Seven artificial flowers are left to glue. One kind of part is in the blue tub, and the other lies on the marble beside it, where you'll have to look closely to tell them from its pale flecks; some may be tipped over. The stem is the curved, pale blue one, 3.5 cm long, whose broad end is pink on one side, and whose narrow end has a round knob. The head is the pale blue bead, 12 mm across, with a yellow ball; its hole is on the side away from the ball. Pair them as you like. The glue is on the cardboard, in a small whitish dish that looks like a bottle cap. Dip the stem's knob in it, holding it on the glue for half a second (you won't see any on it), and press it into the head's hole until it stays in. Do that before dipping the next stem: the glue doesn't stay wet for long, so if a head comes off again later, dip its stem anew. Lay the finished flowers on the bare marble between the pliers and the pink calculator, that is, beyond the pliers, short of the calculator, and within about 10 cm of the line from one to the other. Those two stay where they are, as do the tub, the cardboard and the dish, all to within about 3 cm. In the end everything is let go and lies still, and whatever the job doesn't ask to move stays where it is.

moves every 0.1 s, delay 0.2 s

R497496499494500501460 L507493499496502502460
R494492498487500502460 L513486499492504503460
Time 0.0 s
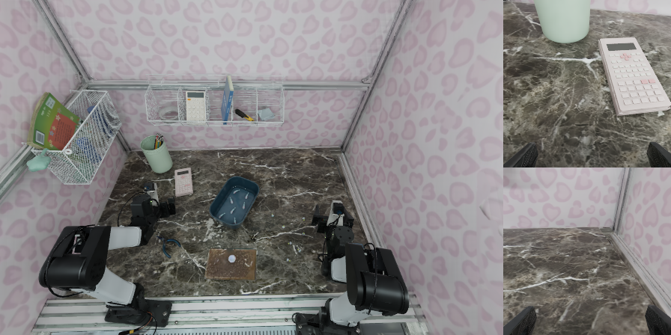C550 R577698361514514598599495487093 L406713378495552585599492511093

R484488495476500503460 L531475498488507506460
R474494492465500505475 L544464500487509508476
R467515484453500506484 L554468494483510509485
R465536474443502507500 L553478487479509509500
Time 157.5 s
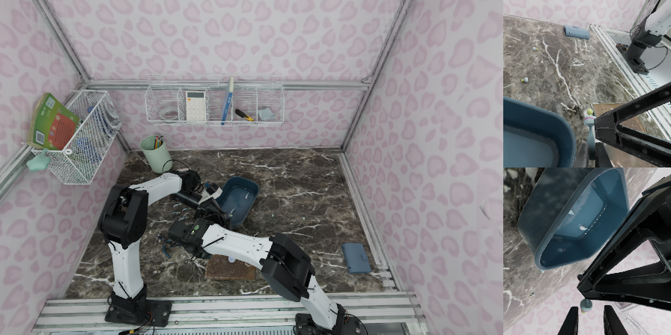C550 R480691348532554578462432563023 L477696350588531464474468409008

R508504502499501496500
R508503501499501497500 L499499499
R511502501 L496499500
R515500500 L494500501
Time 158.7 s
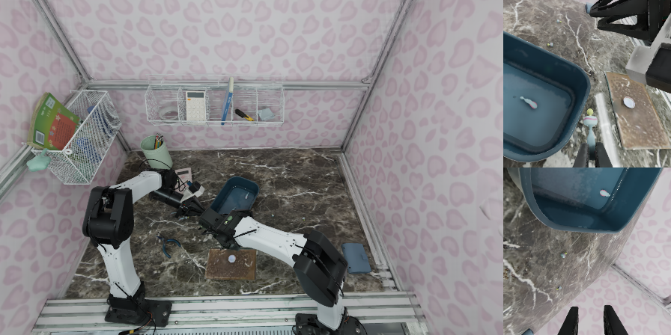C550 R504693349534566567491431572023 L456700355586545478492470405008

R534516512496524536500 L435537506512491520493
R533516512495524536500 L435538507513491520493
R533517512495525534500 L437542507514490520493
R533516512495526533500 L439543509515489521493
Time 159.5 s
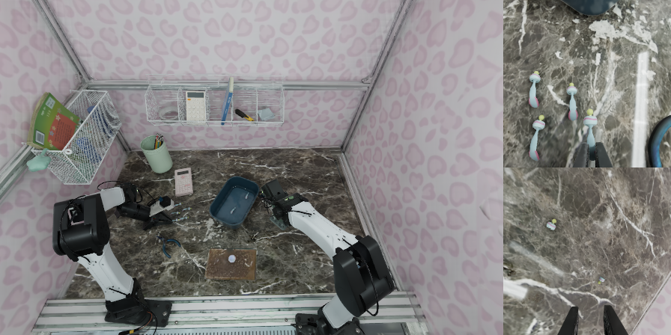C550 R540702356518590540571459558023 L418721357567573510524491403008

R487504503500502510500 L493505507504498505493
R486503503500500507500 L495504503502498504493
R489502504501500505500 L496503500501498503493
R490502504501500504500 L497503499
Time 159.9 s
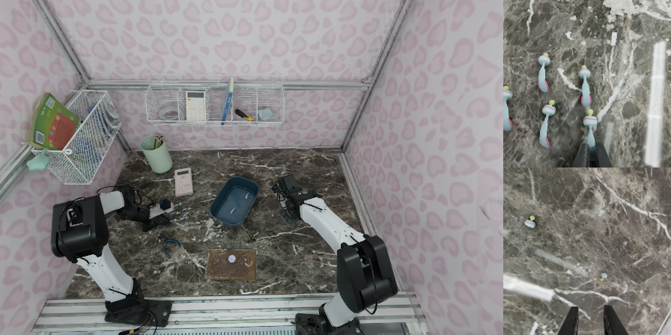C550 R543703357513592537579468552023 L416723359564576514525497403008

R492501504501500503500 L498502499
R494501504 L498502500
R497501504
R498501503
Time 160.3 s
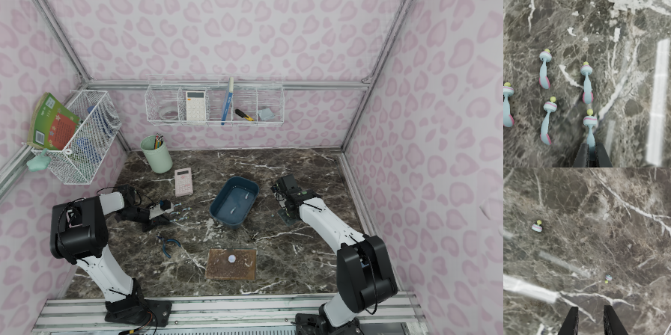C550 R541704357510592537580470552023 L415724359562577516526499404008

R499500503
R500498502
R500498502
R500498501
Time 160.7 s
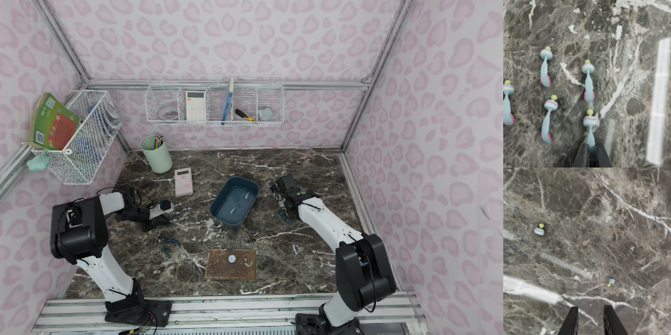C550 R540704357510592537580471552023 L415724359562577516527499404008

hold
hold
hold
R506495501498505504506 L500500499500500500514
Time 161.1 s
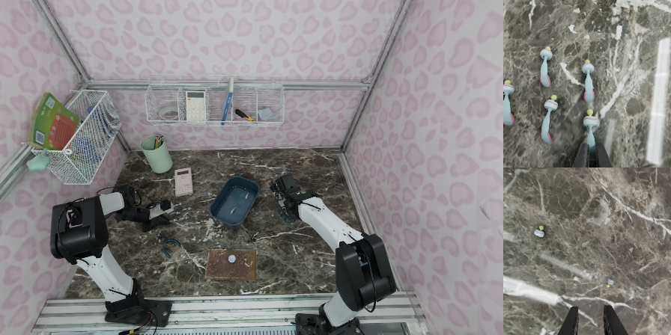C550 R540704358510592537580471552023 L415724359562577516527499404008

R511490502496511508506 L500500499500500500514
R525499504492520513500 L500499499500500500512
R537513503488527516500 L499498500
R542534499484530516500 L496488499
R538545496483529517500 L494478499
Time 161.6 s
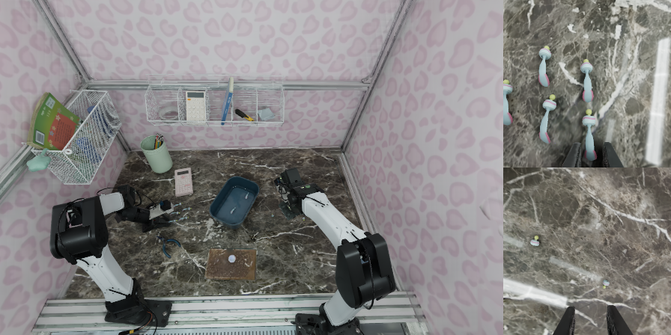C550 R543701361506593536588478543028 L415724359562577516527498404021

R522539495487522514500 L503472502498496501508
R511528496491515511500 L514469508496492503508
R502516498496509507500 L533470514493486504505
R500511499498506505500 L547472520491482505500
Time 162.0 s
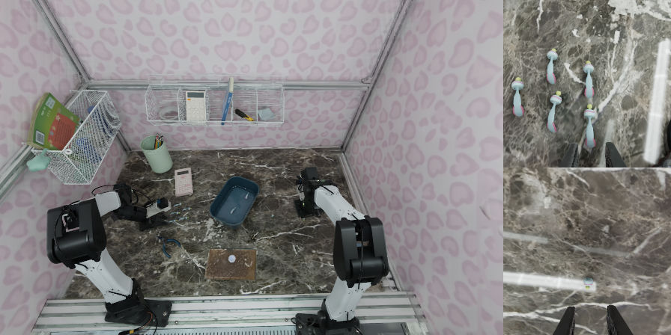C550 R557714361501598519599496516028 L415718359560578518531498405029

R501509498498505503500 L554474526491478505500
R502508497498504503500 L553475532492475506500
R502507496498502502500 L552477536493473506500
R503506495498502501500 L553478538495472506500
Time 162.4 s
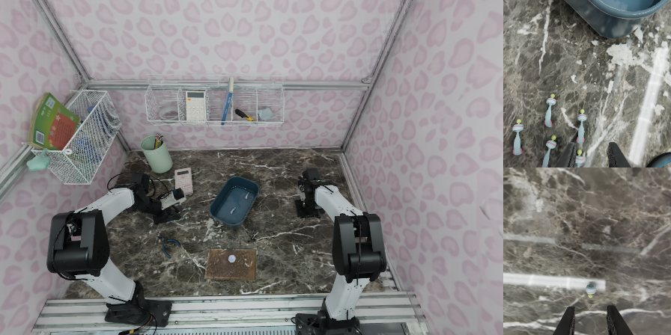C550 R555716362498598518599499512028 L433710362554583516541491409029

R503506495497502501500 L554481539496471505500
R504506494497501501500 L555488539495471505500
R504506494497501501500 L555494538495471505500
R503504494 L555496538496472505500
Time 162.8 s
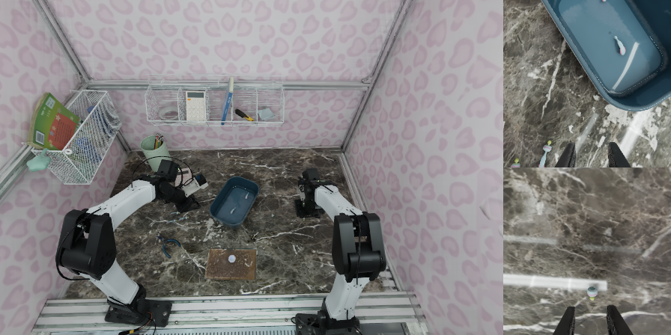C550 R555717362498598518599500511028 L452703370545586522559490420029

R502504495 L556498536496472505500
R501504495 L556500535497472504500
R500503495 L556507533497472504500
R501503495 L554513530497472505500
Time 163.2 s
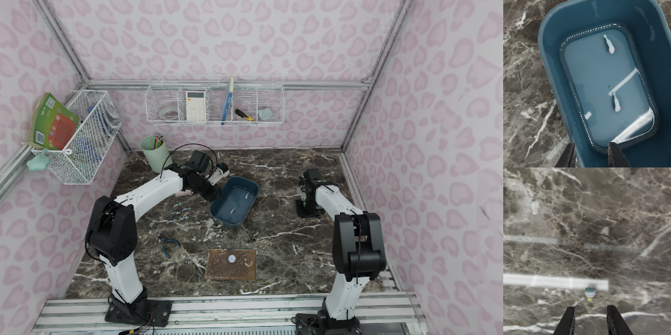C550 R556717362497598518599501510028 L469701378537589527573489433029

R500501497 L550527528498472505500
L545538525499473505500
L528544518499479504500
L514543514500484504500
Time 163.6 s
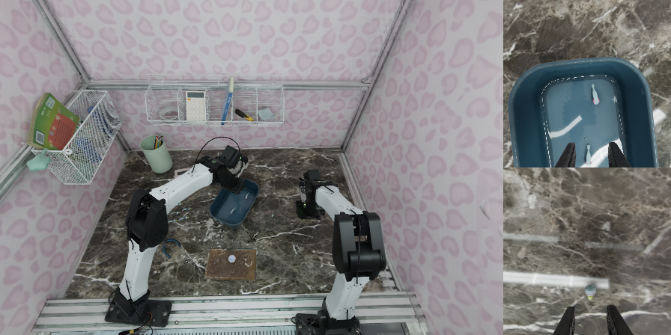C550 R556718361497599516599501510028 L491705387528591532588490453029

L504527510502490502500
L503513513504493501500
L504507511504496500500
L503508509504497501500
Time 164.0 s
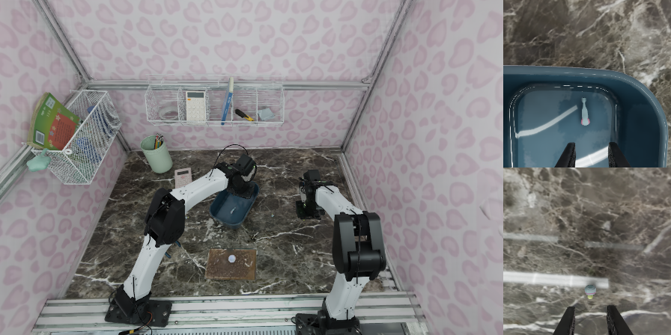C550 R556718361497599516599501510028 L494714387521592532593491463029

L504508509504498501500
L504508509504498501500
L503509507
L501508505
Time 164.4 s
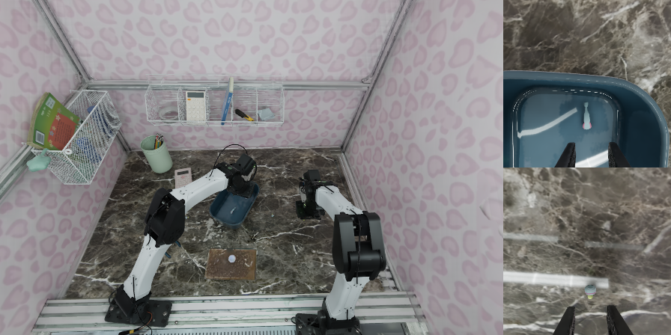C550 R556718361497599516599501510028 L494714389521591535593492465029

L501503503
L501499501
L501497500
L501497500
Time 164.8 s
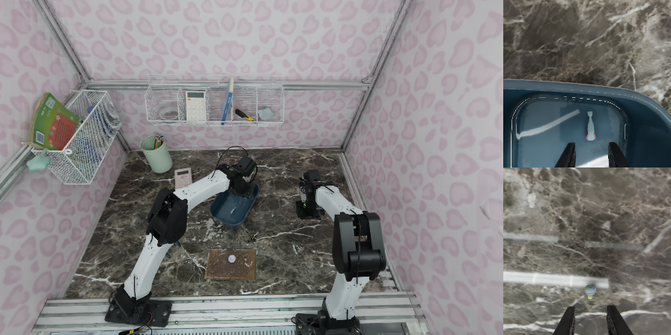C550 R556718361497599516599501510028 L494717390519591536594493466029

L501498500
L501498499
L501498499
L501498499
L501498499
L500498499
L500498500
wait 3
L501498499
hold
hold
R500505500 L501504500
R500509500 L501509500
R500512499 L502513500
R500514499 L502516500
R500514497 L501517499
R500514496 L499520498
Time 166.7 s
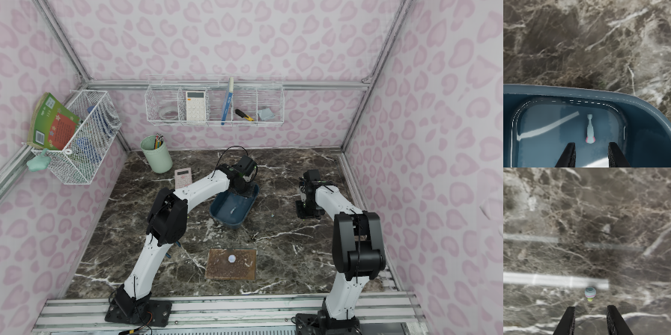C550 R556718362497598517599501510028 L495716391520591537594493466029

R500515496 L499522497498499501500
R500516496 L499525497497499501500
R500516496 L499525496497499501500
R500515497 L498524496498499502500
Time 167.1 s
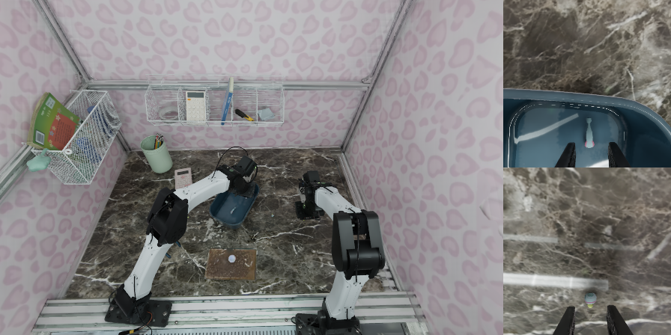C550 R556721362497598517599501510028 L495717391521590538594493466029

R500511497 L498522496
R501509497 L498519497
R501508496 L498517497
R501508495 L498518497
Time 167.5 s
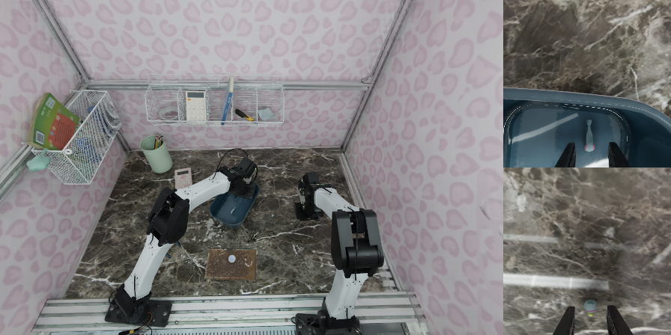C550 R556722362497598517599501510028 L495719391520590537594492467029

R500508495 L497518497
R500507495 L497516497
R500504498 L498510498
R500502500 L499503500
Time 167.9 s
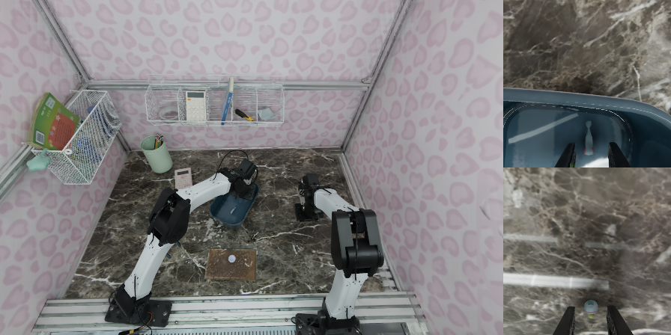C550 R556724361497599516599501510028 L495723390519591536594493467029

L500498501
L500498501
hold
hold
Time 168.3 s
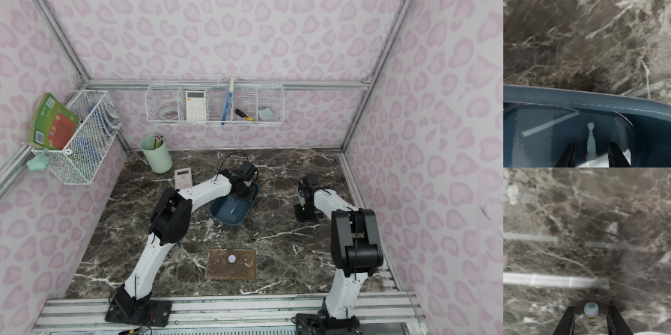C550 R556724361497599516599501510028 L495724390519591536594494467029

hold
R500500499500500500472 L500499500499500499471
R500500500500500500472 L500499500500500499471
R500500499500500500488 L500499500500500500489
R500500499500500500491 L500499500499500500494
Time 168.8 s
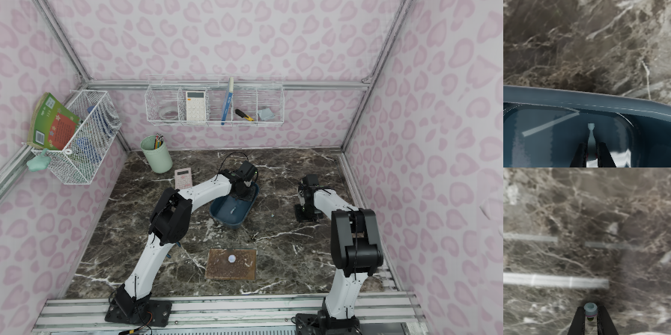C550 R556724361497599516599501510011 L495724390519591536594494467010

R500500499500500500491 L500499500500500500494
R500499500500500500491 L500499500500500500494
R500492500 L500490500
R500484500 L500481500
R500475500 L500465500
R500466502 L501451501
R499460503507491497491 L498446488500505501494
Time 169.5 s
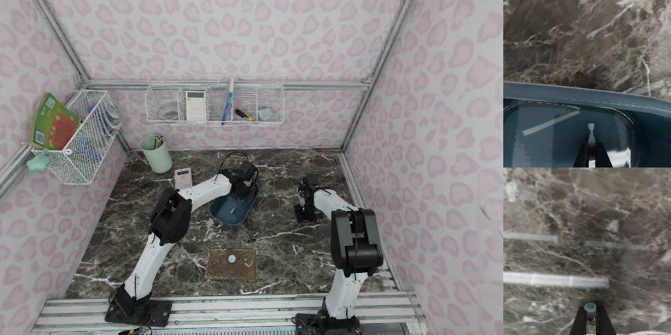C550 R556724360497599514599501510009 L494722390518592535594494468008

R497458502511482494491 L493450474498509503494
R495460498514472489491 L486459451496516507494
R492465495515466486491 L484461438496521508494
R490471493515462482491 L482469429496525508493
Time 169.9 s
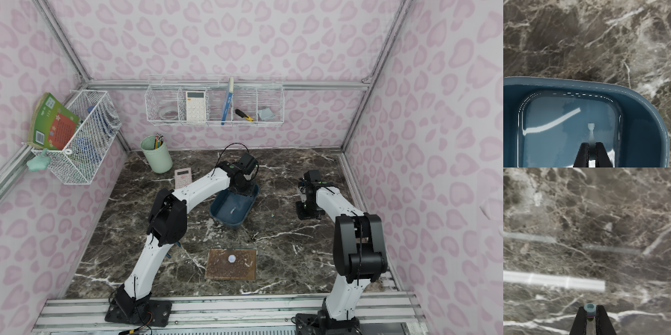C550 R556714361498598521598498521009 L493711386517593533593496464008

R490470497517461480491 L484474429497526507494
R491470500518461478491 L483482430497526506494
R490469502519462477491 L484487431497526506494
R491470502519463475491 L484492431497526505494
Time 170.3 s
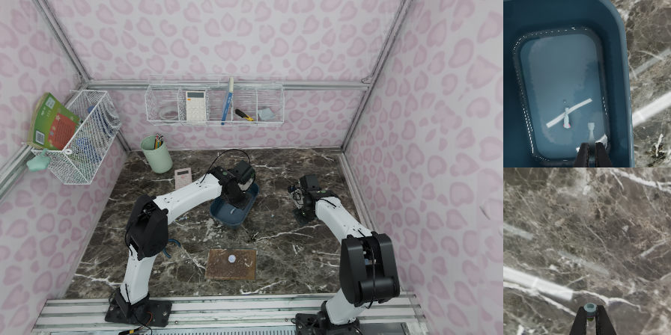C550 R552709356502595531584482550009 L488705367515596526584501446008

R491470502518464474491 L484494431496526504493
R491471503518465472491 L484499432496527504493
R491471503518466471491 L484503434496527503494
R492473503517467469491 L485514437496527503493
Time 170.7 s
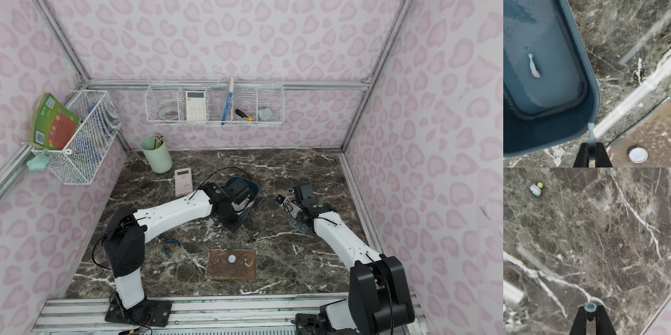C550 R548703353507587548550455574009 L482705342513598516566504425008

R493473503517469468491 L486522441495527502493
R496475506516474471491 L493525459496523500493
R498478507514480475491 L499525476497519498494
R501480509511488484491 L505513491499512495493
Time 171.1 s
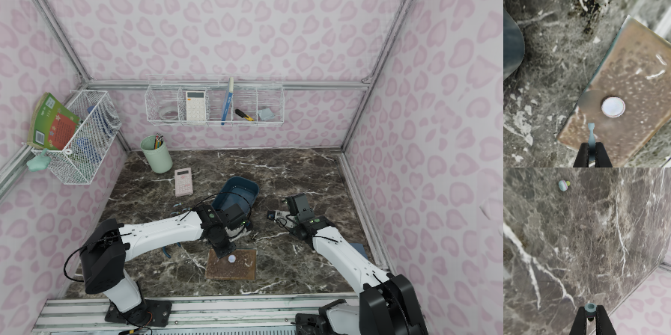C550 R545699351512578562508437578009 L476713322508599506544502410008

R501482509509493490491 L507504497500508495493
R500484507507497495491 L506498499500505496493
R500486505506499498491 L504497498500504497493
R499487504506499499491 L502497498500503498493
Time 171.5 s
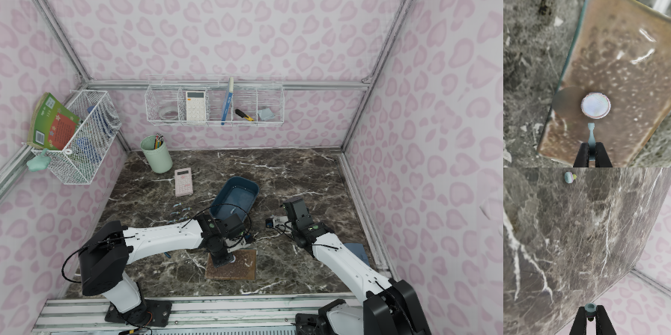C550 R545698352515573566492434575009 L477717321511599505537500407008

R499488504506499500491 L501497497499502498494
R499489503505500500491 L500498498
R499493502 L499498498
R499498501 L500497499
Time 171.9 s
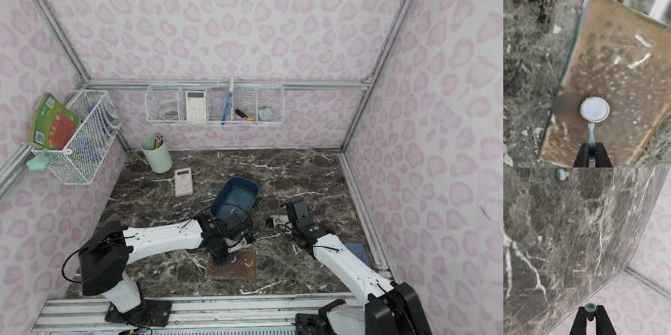C550 R546695353515570570490431572009 L477717320512599504535500406008

L500497499
L500497500
hold
hold
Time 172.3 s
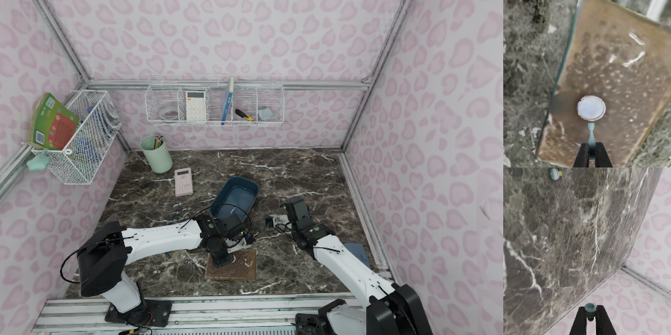C550 R545695353515569570490430571009 L477716320513599504535499406008

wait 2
L500506500
L501510500
L501513500
L502512501
L503513502
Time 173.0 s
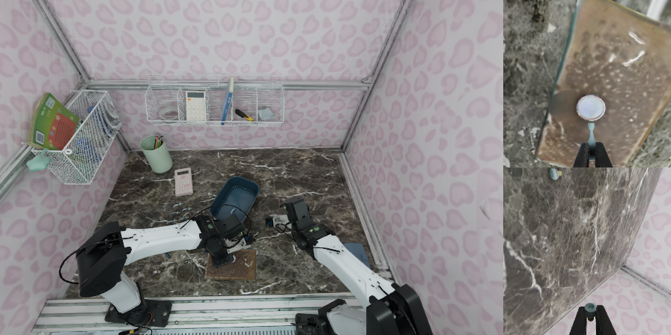C550 R545695353515569570490430571009 L477717320513599504535499406008

L502514502
L502514501
L501515501
L501514501
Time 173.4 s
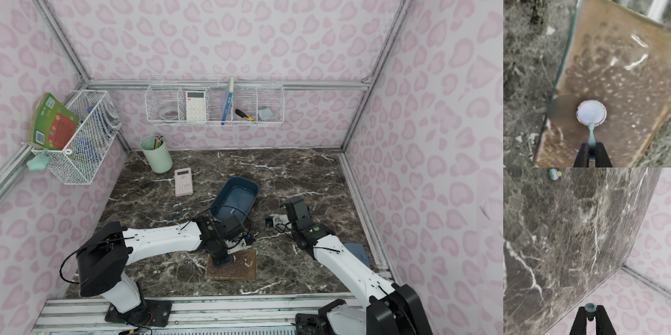C550 R545695353515569571490430571009 L478719320514599505535499406008

L500512501
L500511500
L500509500
L500509500
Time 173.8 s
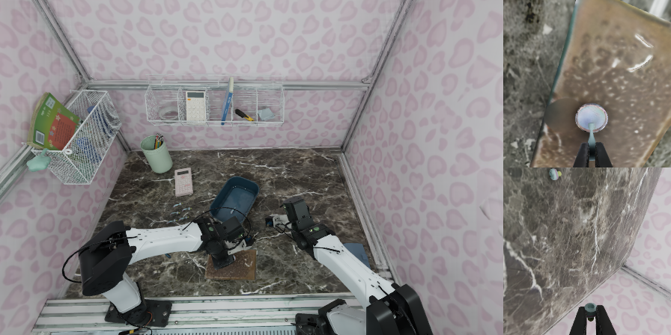C550 R545695353515569571490430571009 L478720320515599505535499406008

L500509500
L499509500
L499507500
L499504500
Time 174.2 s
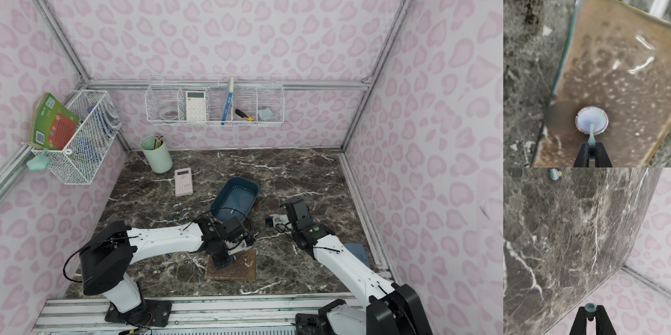C550 R545695353515569570490430571009 L478722320514599504535499406008

L499504500
L500504500
L500503500
L499503500
L499503500
L499503500
L500496500
L500488500
L500479500
L501470501
L501464505497505493493
L499460509495510487493
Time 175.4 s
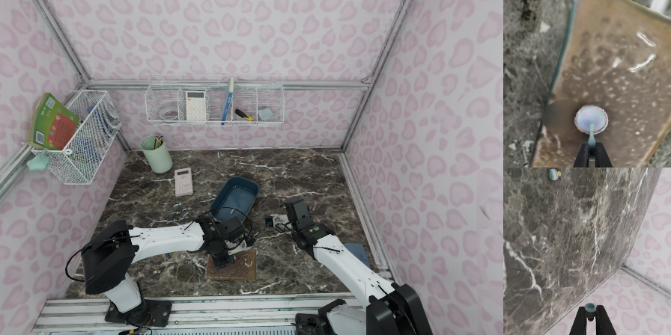C550 R545695354515569570490430571009 L478720320513599503535499406008

L496458516492516479493
L498457522491521474493
L501459523492524469493
L503461522493527467493
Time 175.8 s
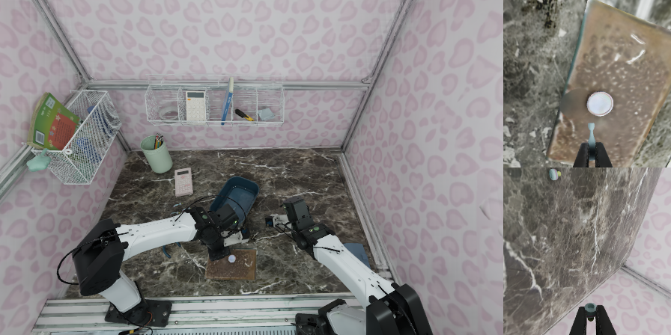C550 R545695354515569570490430571009 L475713326525597494527487405008

R490500497502500499491 L504465520494528465493
R480501494505501498491 L506468520494528464493
R466501490507503497491 L506473519495526463493
R461503488509505497491 L505475518496525461493
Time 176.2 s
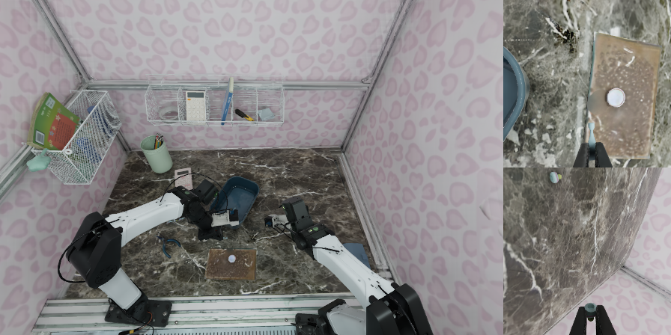C550 R541694353514568572488429570009 L473706337549585480504475403008

R459503488510508497491 L506479515498523459493
R460499490512510498491 L508483514499521458493
R460495492513511499491 L509486505500516465493
R462494492513511499491 L510486499501511473493
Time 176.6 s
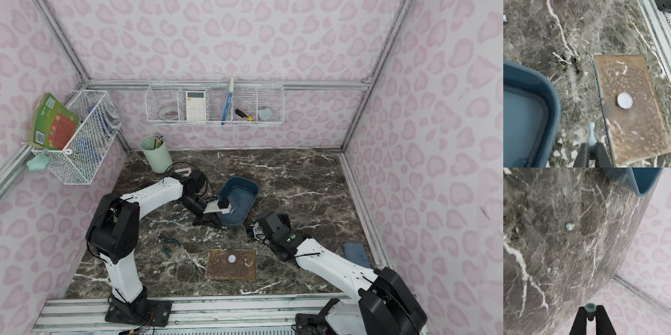C550 R524697347515564575483427566009 L473706345568564465476474406008

R463497491512511498491 L509483496501507480493
R463498491512510498491 L507482498501504485493
R463499492512509497491 L506486499499502489493
R463500493512509497491 L504487499499501492493
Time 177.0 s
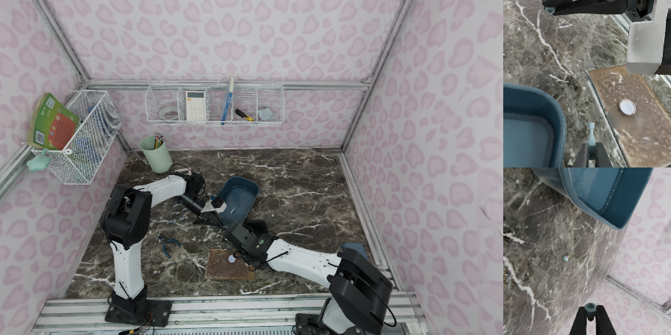C550 R506697344517557580486421559009 L475707345576550458463481409008

R463501496511509496491 L503487500498500494493
R463502498511508496491 L502487500498500495493
R476501500509507496491 L502487500498499496493
R490500501508506495491 L502487500498499496493
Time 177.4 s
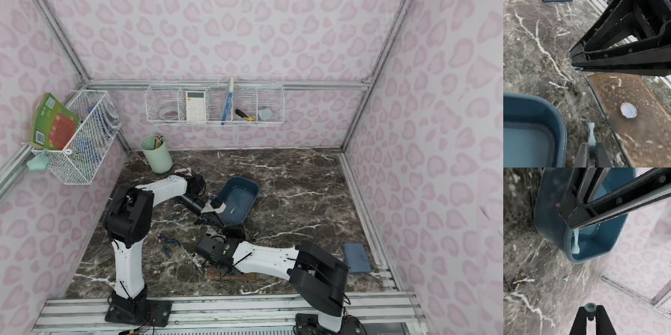C550 R488699342521550584488416553009 L476707345577548458461483410008

R504498502506505495491 L502487500497499496493
R508497502505503495491 L502488501498499496493
R509498501503502495491 L501491501
R508499501502502495491 L501495499
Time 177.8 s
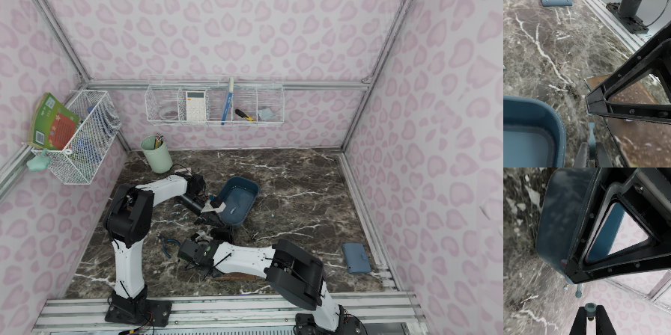C550 R483699343524546586490414549009 L476705345578546457461483410008

R507500500502501496491 L501496499
R506500501502501496491 L501498499
R505500501502501497491
R505501501501501497491
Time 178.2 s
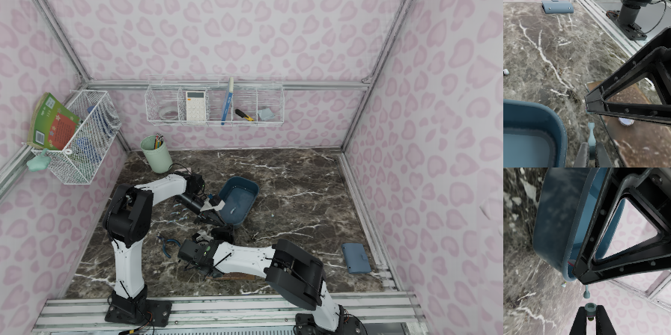C550 R484699343525545586489413549009 L476704345579543457461482410008

R504502500
R504502500
R503501500
R502501500
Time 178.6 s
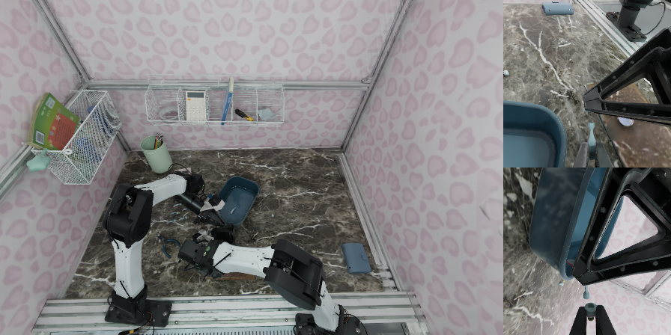C550 R484699343526543586488413548009 L476704345580543457461482410008

R502502500
R502502500
R502502500
hold
hold
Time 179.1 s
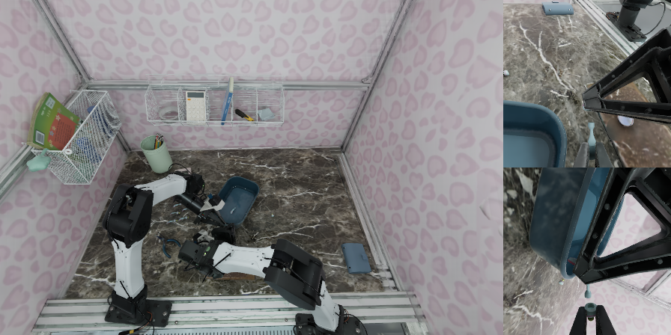C550 R485699343527543586487413548009 L476704345580543457461482410008

hold
hold
hold
hold
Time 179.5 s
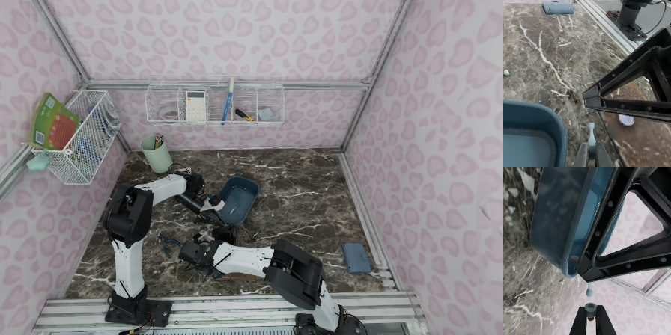C550 R485699343527543586487413548009 L476704345579543457461483410008

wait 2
R498501500
R496502500
R496502500
R497501501
R497500501
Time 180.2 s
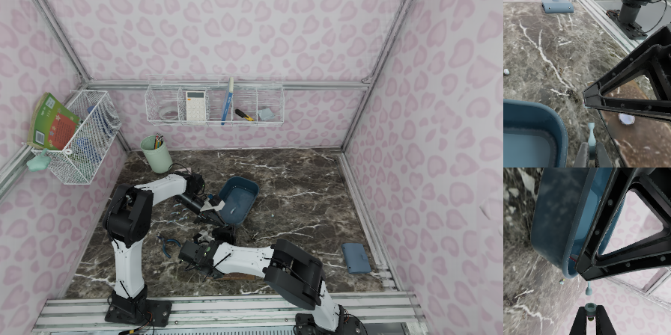C550 R485700343527543586486413548009 L476704346579544457461483410008

R497498501
R497498501
R497498501
R497499501
hold
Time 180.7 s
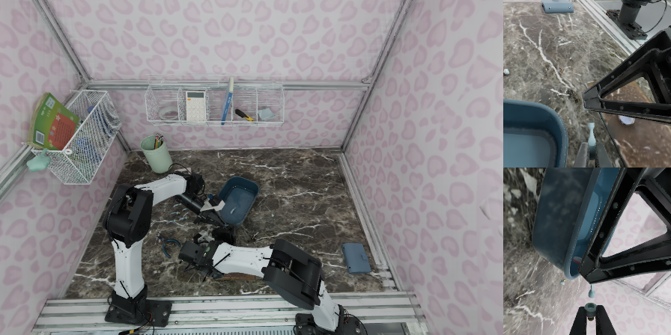C550 R484700343527543586487413548009 L476704346579544457461483410008

hold
hold
hold
hold
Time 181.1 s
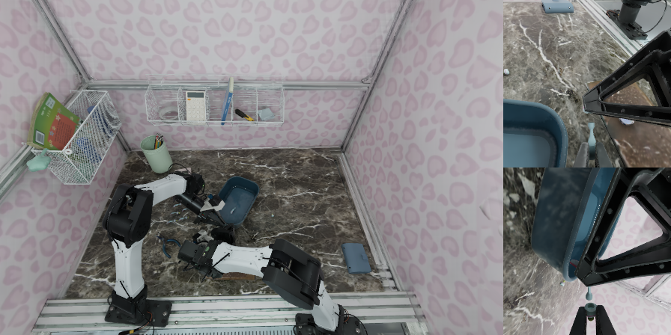C550 R484700343527543586487413548009 L476704346579544457461483410008

R498501500
R495502500
R494502501
R494502501
R495502500 L501498499
R494500500501499502491 L501498498
R491501499500499503491 L504496498499500499493
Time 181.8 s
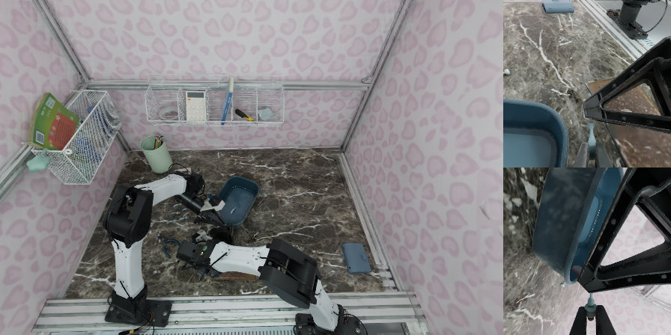C550 R483700343527543586486413548009 L476704346579544458461483410008

R488502499500499505491 L506493497498500497493
R479503498500497510491 L511488496497500494493
R471504497500496514491 L516482493497501491493
R464504496499495518491 L521476491496501488493
